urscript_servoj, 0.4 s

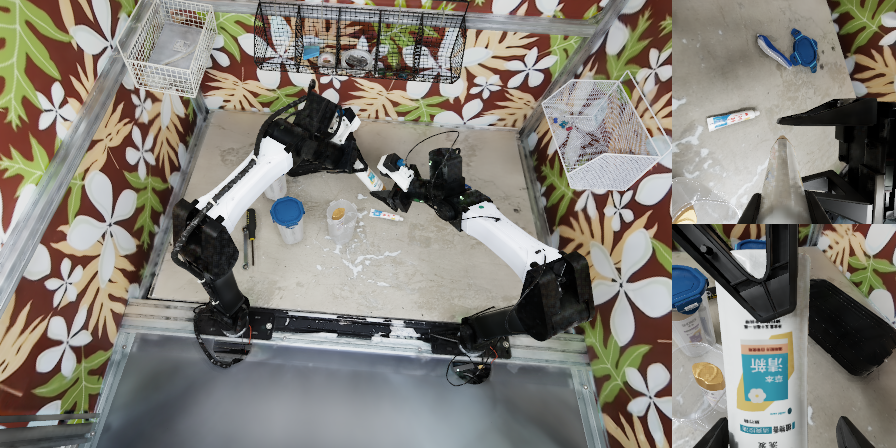R joints 25 82 56 -6 -33 -28, 332 -42 210, 40 80 -45, 92 -38 14, 62. L joints -30 98 97 -50 31 -24, 339 12 265, 22 -71 -67, -37 -69 62, 24. Camera -178 43 944, 47 2 -88, 7 -100 2
servoj([0.4360, 1.4234, 0.9803, -0.1068, -0.5820, -0.4942]) # right
rq_move(88) # right
servoj([-0.5184, 1.7044, 1.6934, -0.8752, 0.5339, -0.4197]) # left
rq_move(190) # left

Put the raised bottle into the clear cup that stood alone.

servoj([0.3905, 1.3646, 0.9703, -0.2221, -0.6240, -0.5392]) # right
rq_move(85) # right
servoj([-0.5180, 1.7029, 1.6935, -0.8656, 0.5395, -0.4235]) # left
rq_move(202) # left
